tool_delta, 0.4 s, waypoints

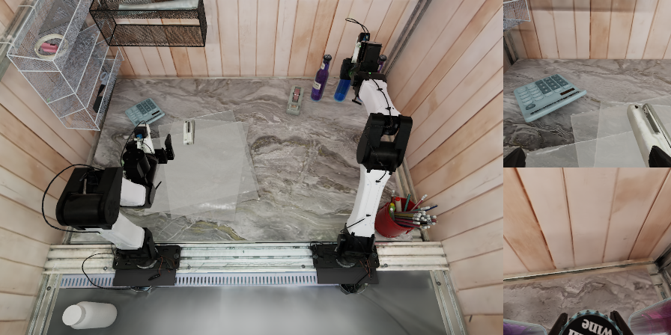R 366 749 809, 9 52 85, 99 0 -11, 30. L -327 815 537, -2 20 98, 100 0 3, 95. Camera 924, 0 89 46, 100 0 0

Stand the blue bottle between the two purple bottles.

R490500501500496500538 L500500500
